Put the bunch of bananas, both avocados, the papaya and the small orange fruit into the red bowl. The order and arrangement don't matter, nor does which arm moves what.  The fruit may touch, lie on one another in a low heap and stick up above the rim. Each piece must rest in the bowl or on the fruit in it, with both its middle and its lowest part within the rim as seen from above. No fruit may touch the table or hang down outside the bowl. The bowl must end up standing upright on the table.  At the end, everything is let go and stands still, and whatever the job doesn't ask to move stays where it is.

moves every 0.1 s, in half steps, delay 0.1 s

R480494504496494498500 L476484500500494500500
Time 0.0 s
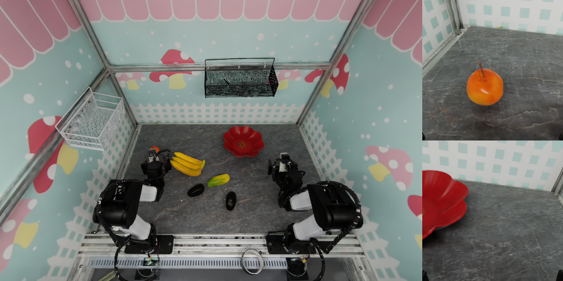C550 R590695381508518598599485495093 L426699386470530591595506529093

R463488509491488496500 L452470500500486500500
R425470518484476492500 L414442500502476501500
R396452529479468488500 L392416501504468500500
R370450533470460484500 L402424498502472501500
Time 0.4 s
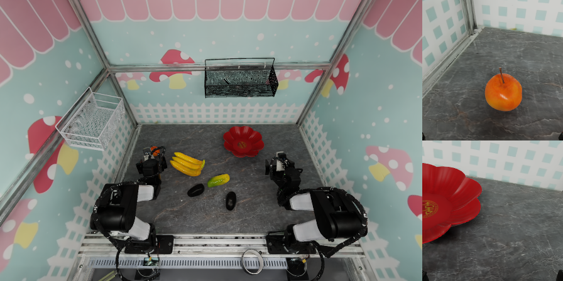C550 R583693382500522598599484503093 L417695386463530588593506537093

R359468527459456479500 L421446494498478499500
R354488516448452474500 L458482491494488499500
R352498506443448471500 L481498493494494499500
R347506493441444470500 L495496496
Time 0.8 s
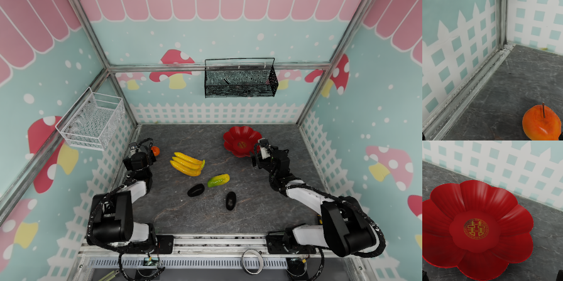C550 R559681389479534592593478529093 L405687386453530583587506548093

R343518482437442469500 L496488498
R342526464436438466500 L497484501
R343528454438436467500 L497482501
R348532438438432467500 L497480501
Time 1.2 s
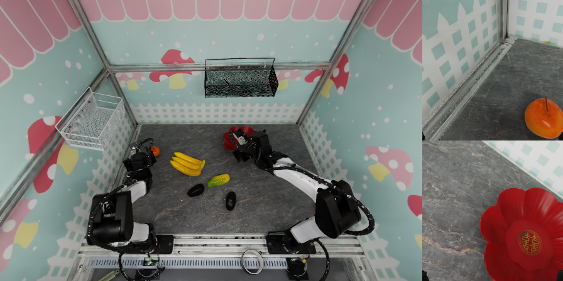C550 R532678390460558571576478561093 L405688386452532582587507548093

R350536428438430467500 L497482501
R366540418439432470500 L497488501
R380542411441436470500
R418538416450450475500
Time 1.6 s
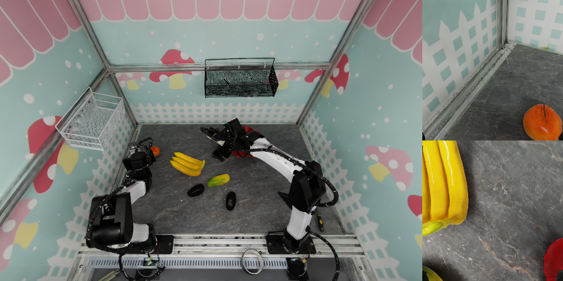C550 R506680386451578539549487586093 L405686386452530583587506548093

R447532425459460479500
R485524438470476484500
R501514454479484488500
R506508468485490493500
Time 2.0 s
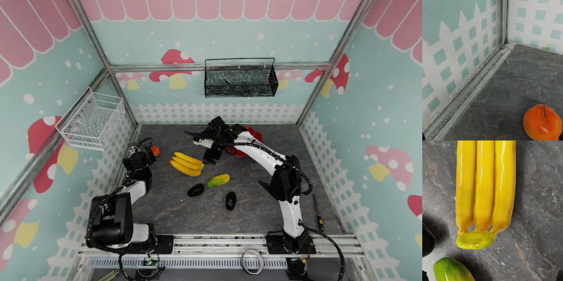C550 R496684379453587518532498595093 L405686386452530583587505548093

R502504477490492498500
R498504481492494498500
R497504483492494498500
R497502488494496499500
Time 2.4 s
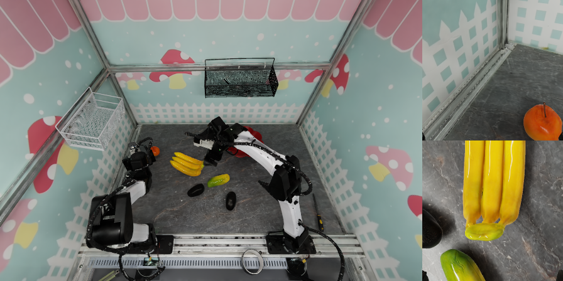C550 R497684376454588514531501595093 L405686386452530583587505548093

R497502492
R497500492
R497500497
hold
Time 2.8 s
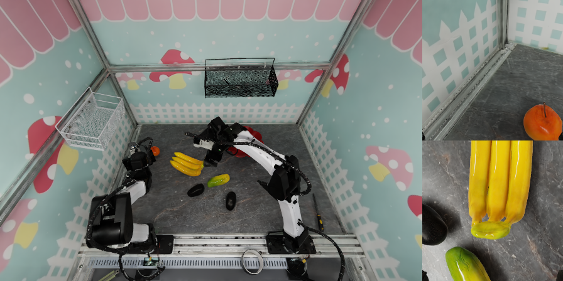C550 R497684375454588511529503596093 L405686386452530583587505548093

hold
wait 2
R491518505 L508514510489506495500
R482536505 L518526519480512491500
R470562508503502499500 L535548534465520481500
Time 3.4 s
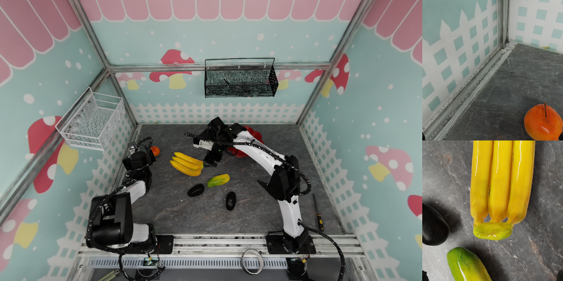C550 R496685375454588511529503596093 L405685386452531582587506548093

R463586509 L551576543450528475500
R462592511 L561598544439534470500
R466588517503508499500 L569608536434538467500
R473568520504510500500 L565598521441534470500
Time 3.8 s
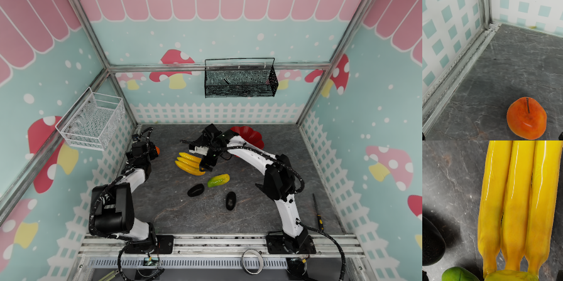C550 R490696374454588509526504596093 L409690396464549579592505539093

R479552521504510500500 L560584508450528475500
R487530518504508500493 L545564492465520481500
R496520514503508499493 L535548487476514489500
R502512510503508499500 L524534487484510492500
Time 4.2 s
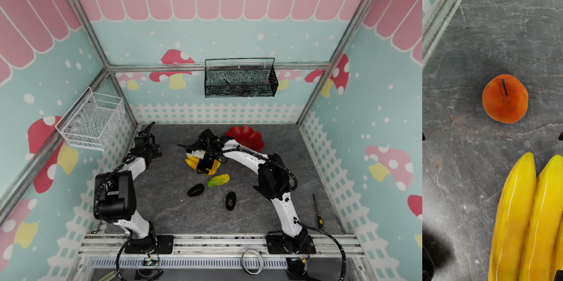C550 R487703376454588510527503596088 L414699399477567571596502529093

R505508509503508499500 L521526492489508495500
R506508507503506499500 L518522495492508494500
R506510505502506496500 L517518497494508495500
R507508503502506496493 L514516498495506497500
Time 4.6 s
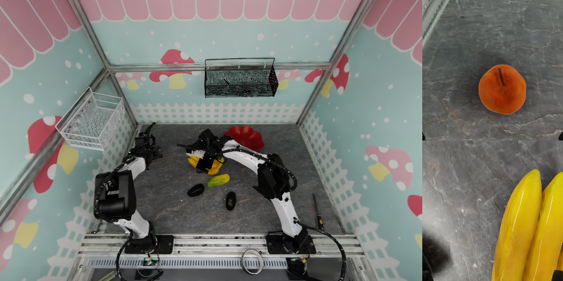C550 R486704376453588511528503596086 L415701398480570569596501527093

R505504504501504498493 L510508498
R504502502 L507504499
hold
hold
